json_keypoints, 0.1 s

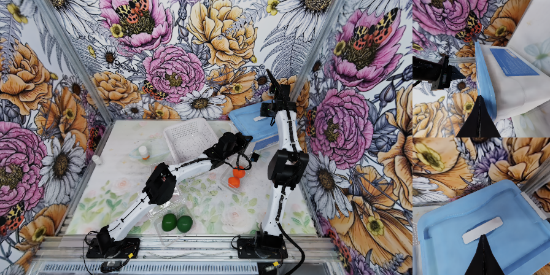R 586 -387 246, 73 -2 -69, -6 -100 -3, 0. L 447 -292 188, 60 -79 -12, -7 10 -99, 0. Camera -123 -68 867, 64 -1 -76, 0 -100 1
{"right": {"points": [498.4, -384.5, 328.3, 586.1, -377.0, 246.1, 585.0, -397.0, 245.5]}, "left": {"points": [375.8, -197.3, 202.6, 446.8, -291.4, 177.7, 448.2, -293.5, 197.6]}}

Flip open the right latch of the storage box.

{"right": {"points": [509.1, -419.6, 320.6, 601.5, -411.7, 243.8, 600.6, -431.7, 243.3]}, "left": {"points": [376.1, -197.7, 194.7, 446.4, -291.2, 166.1, 448.3, -293.7, 185.9]}}
